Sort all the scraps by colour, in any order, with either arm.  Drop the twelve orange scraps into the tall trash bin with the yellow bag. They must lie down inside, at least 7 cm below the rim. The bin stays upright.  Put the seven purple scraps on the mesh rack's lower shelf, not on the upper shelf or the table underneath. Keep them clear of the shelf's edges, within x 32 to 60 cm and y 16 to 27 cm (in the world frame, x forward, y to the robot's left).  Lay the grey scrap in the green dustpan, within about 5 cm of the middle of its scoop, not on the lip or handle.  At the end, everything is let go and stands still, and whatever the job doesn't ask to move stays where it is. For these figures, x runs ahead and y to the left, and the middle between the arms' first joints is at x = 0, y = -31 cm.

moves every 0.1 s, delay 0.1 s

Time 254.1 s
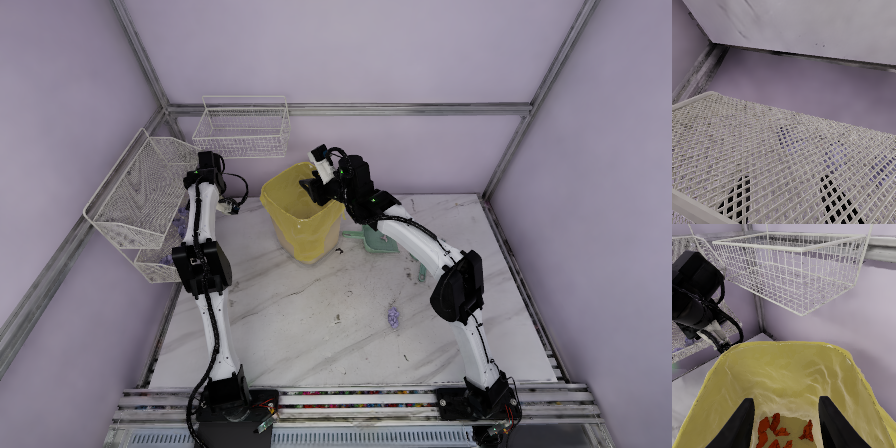C551 R482648413428528564567501574046 L386684420436571528488527405047

R549463475500508499500
R548469475499508499500
R547484476497508498500
R545498478495508498500
R544507479494508497500
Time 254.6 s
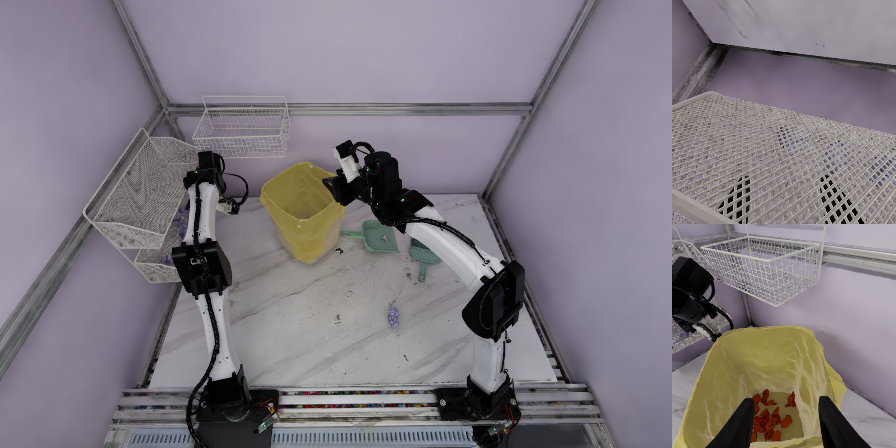C551 R499640406435531569573500568046 L386684420436571528488527405047

R543509479494508497500
R542508479495508498500
R541508478495508498500
R540509479495509498500
R539510479495509498500
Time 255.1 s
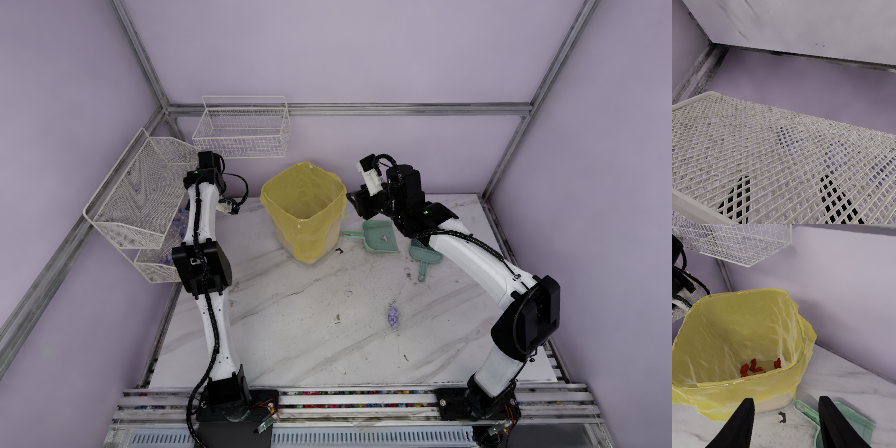C551 R516647400444541572579502561046 L386684420436571528488527405047

R539512479495509498500
R540514479495508498500
R540514479495508498500
R540514479495509498500
R539514479495509498500
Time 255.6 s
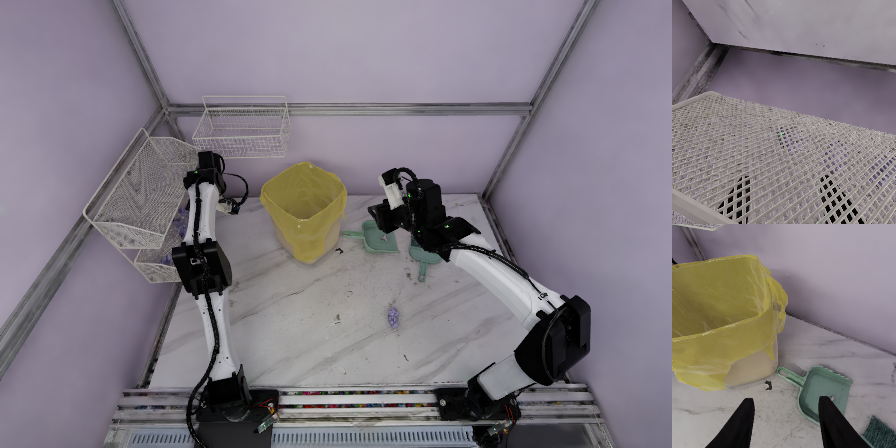C551 R531654393453548574585502552046 L386684420436571528488527405047

R539516478495509498500
R539517478495509498500
R538519478495508498500
R537519478495508498500
R536521478495508498500
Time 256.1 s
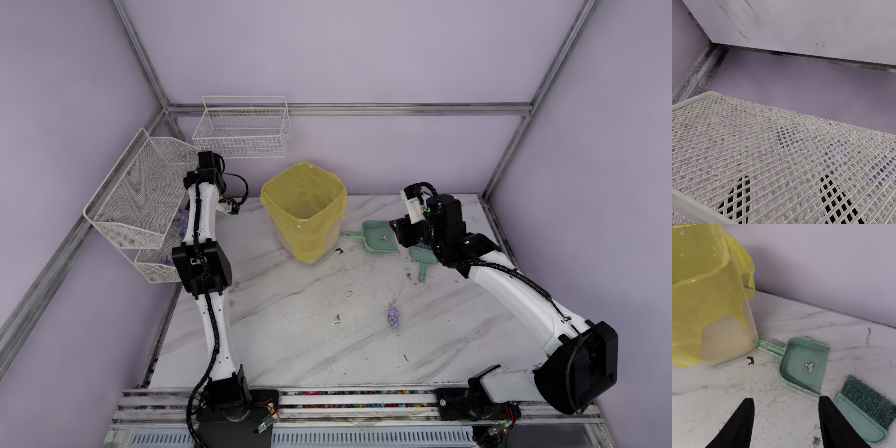C551 R546662386463554575591502542046 L386684420436571528488527405047

R536521478495509497500
R536522478495509497500
R536522479495509497500
R536523478495509497500
R533522479495508497500
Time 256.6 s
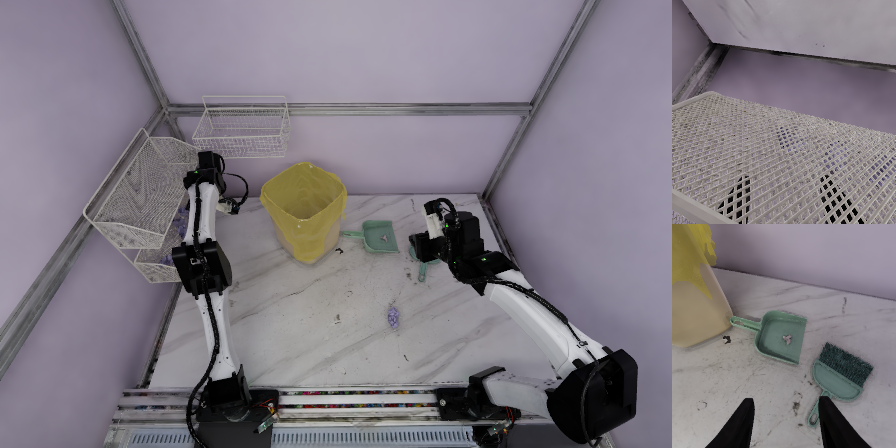C551 R561670379474560576595501532046 L386684420436571528488527405047

R529520480495507497500
R524517483496506498500
R516512487497504498500
R513511488497503498500
R511509489498502498500
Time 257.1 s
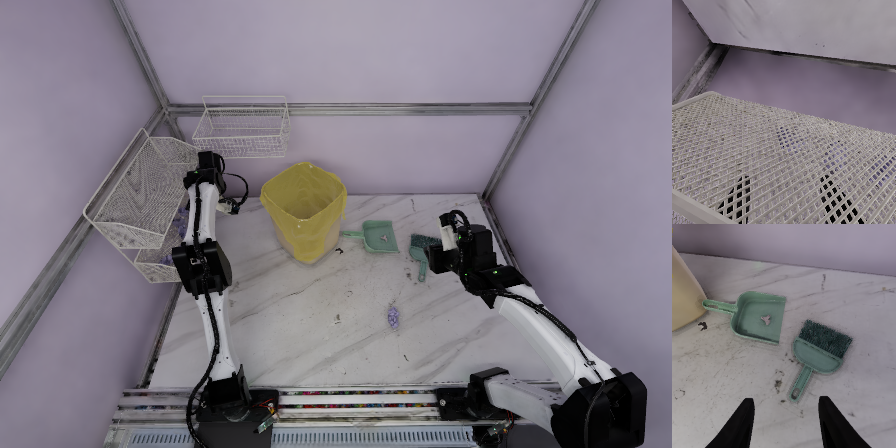C551 R570676374481563575597501524046 L386684420436571528488527405047

R512510489498502498500
R511510490498502498500
R510508491498502498500
R509508491498501498500
R509508491498501498500
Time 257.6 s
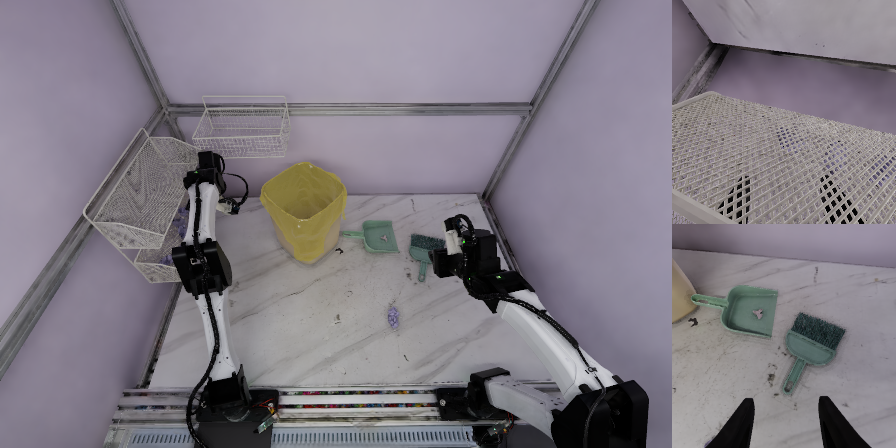C551 R574679372484564575598500520046 L386684420436571528488527405047

R508508491498501498500
R505507492497500498500
R503506492
R502504493
R502504494
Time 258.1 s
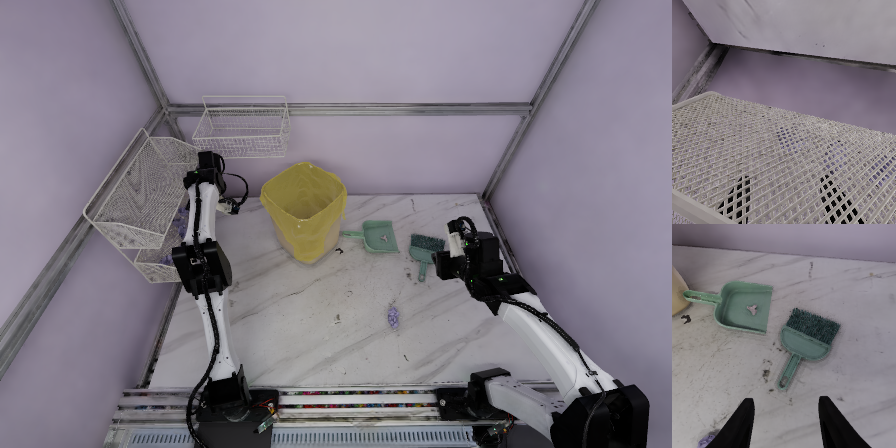C551 R576680371486565574598500519046 L386684420436571528488527405047

R502503494
R501503495
R501503495
R500503496
R500503498
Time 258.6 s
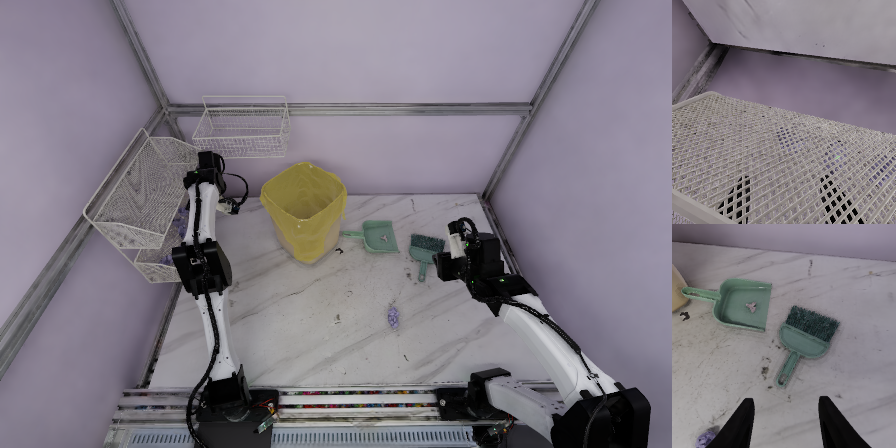C551 R577681370486566574598499519046 L386684420436571528488527405047

hold
hold
hold
L502497497498500504520
L504494493496500508520
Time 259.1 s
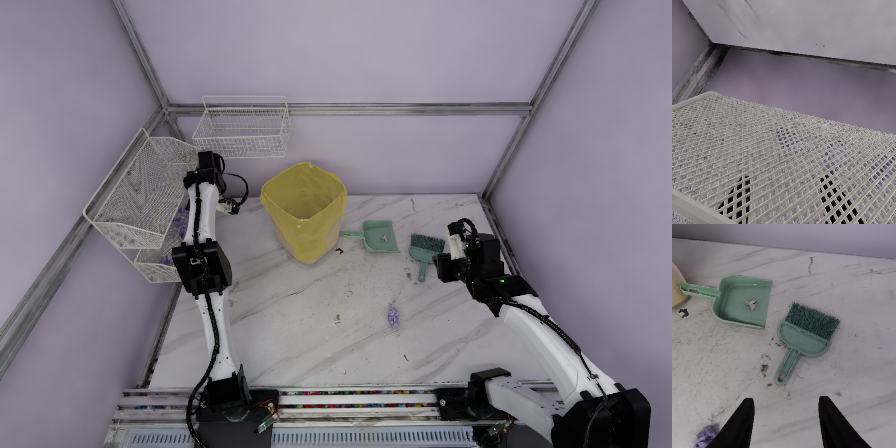C551 R577681370487567573598499519046 L386684420436571528488527405051

L506490487494499513511
L510483484494500515500
L515470480496500515500
L523464479497502513500
L529461475498503511500
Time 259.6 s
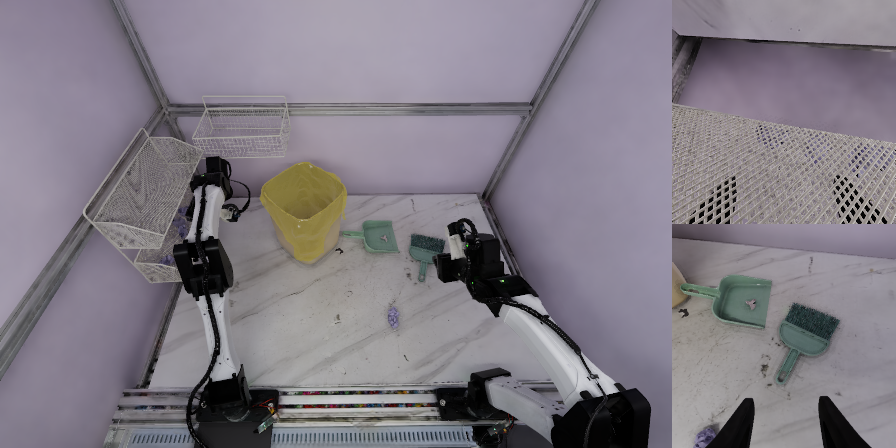C551 R577681370487567573598499519046 L386684415426564520488516402066

L531461472499503509500
L528459468501502507500
L520455465503500506500
L519456462503499504500
L521459461504500502500
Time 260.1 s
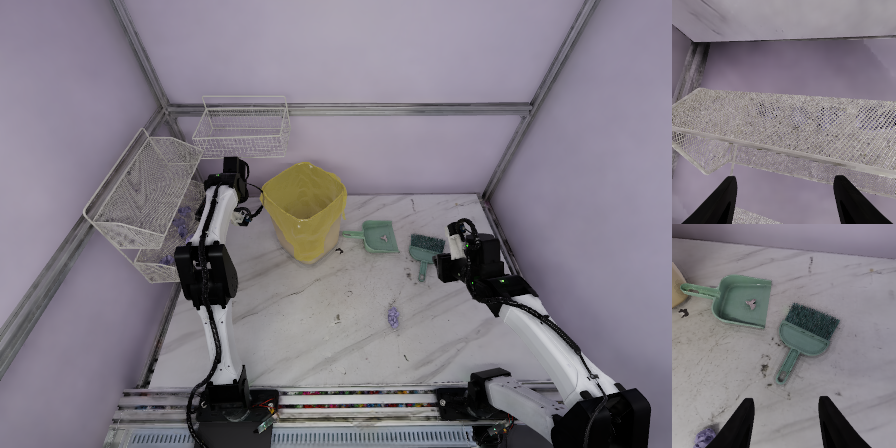C551 R577681370487567573598499519046 L399674407423560523481512403066

L523464462503500500500
L525468460503501498500
L525469461504501497500
L525473459503501496500
L527475459504502493500
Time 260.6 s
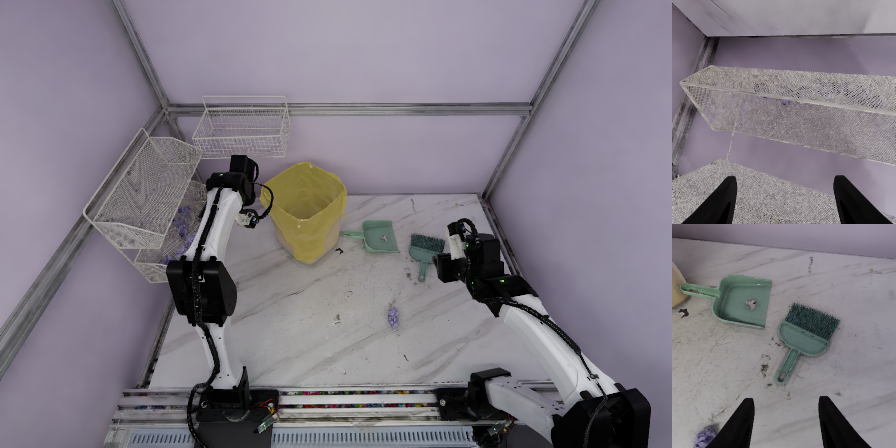C551 R577681370487567573598499519046 L409663396425560528479517404066

L529479459505502491500
L530483459504502490500
L531488459505501490500
L531493459504501489500
L531501459503499488500
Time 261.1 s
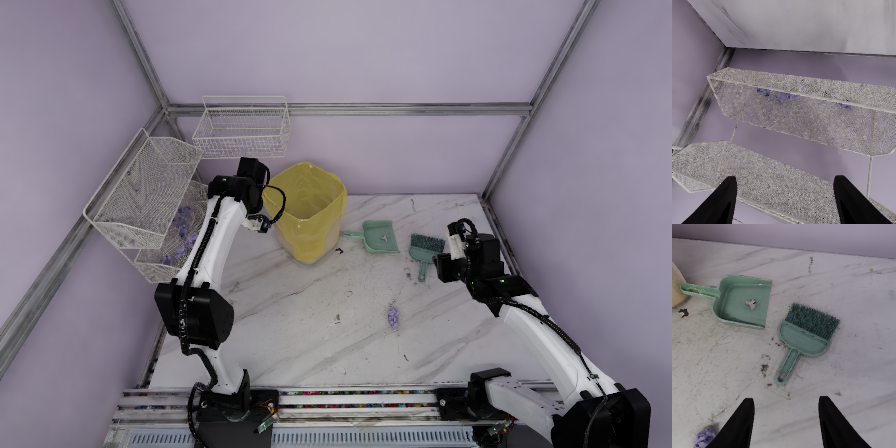C551 R577681370487567573598499519046 L421655384432565535477527406066

L531505461504498488500
L530513463504496487500
L530519464503495487500
L528523468503492487500
L528526471503491487500
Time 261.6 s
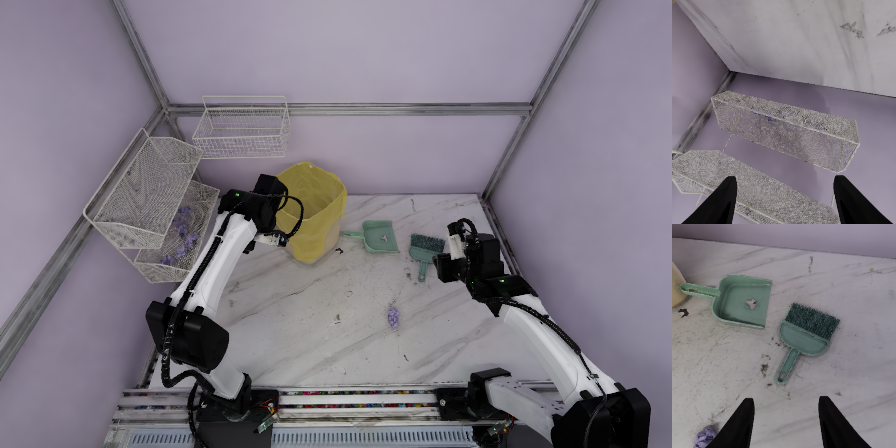C551 R577681370487567573598499519046 L435660372442572538482534408066

L527528473503490487500
L527528475503489487500
L529525477504488486500
L532523478504487485500
L533522479504487485500
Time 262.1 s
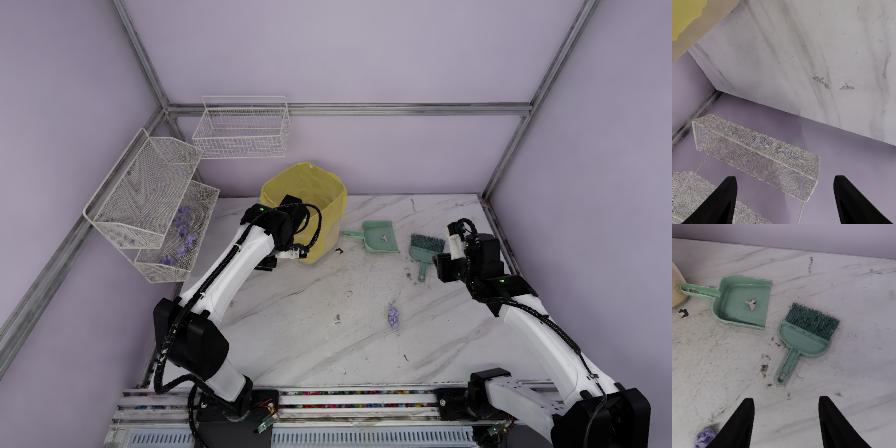C551 R577681370487566573598499519046 L447671365449579534496538407066

L535521480503486485500
L537521481502486485500
L537521482501486486500
L538521482500486486500
L539519482500485486500
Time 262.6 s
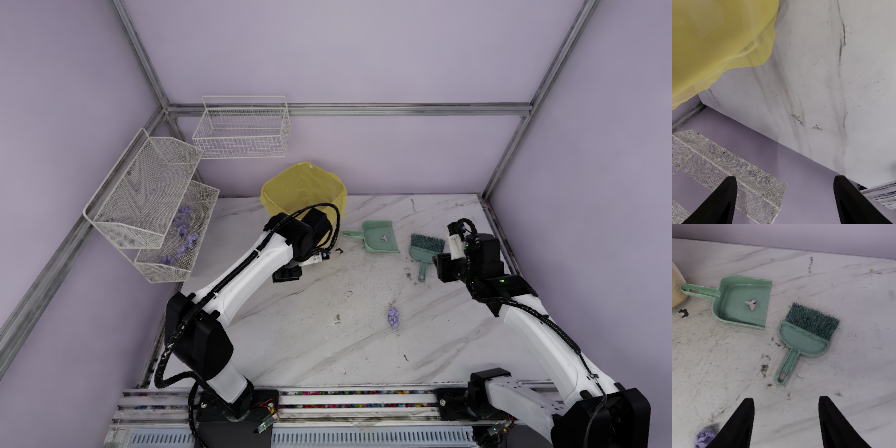C551 R577681370487566573598499519046 L463678361460585533516542411066

L539516483500485486500
L541514485500485487500
L542511486501484486500
L542510486500484487500
L540511485500484487500
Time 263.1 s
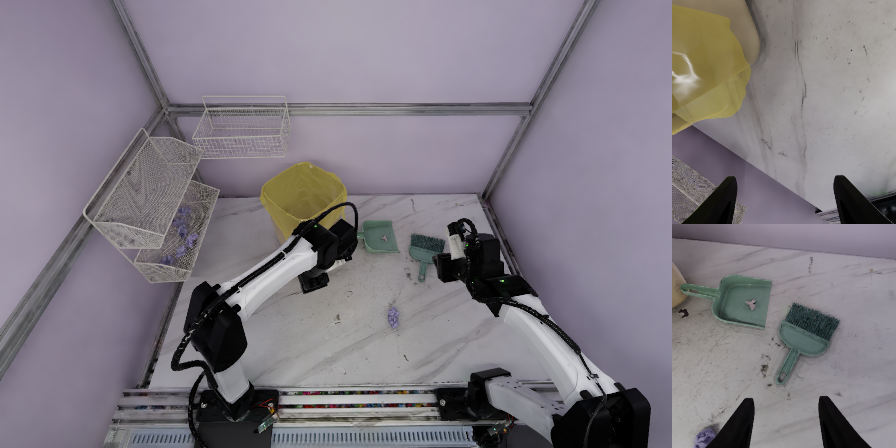C551 R577681370487566573598499519046 L480684356469591529536539415066

L540511485499483488500
L540513484499483488500
L541513484499483488500
L541514484498483489500
L540512485499483489500
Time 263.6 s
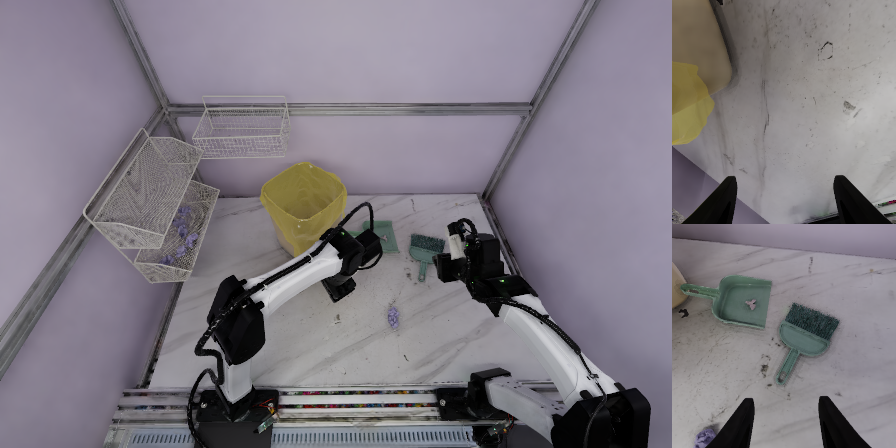C551 R577681370487566573598499519046 L497690352478594524555533423066

L541513486499483489500
L541513485499483489500
L541513485499484488500
L542513485499484488500
L542513485499484488500
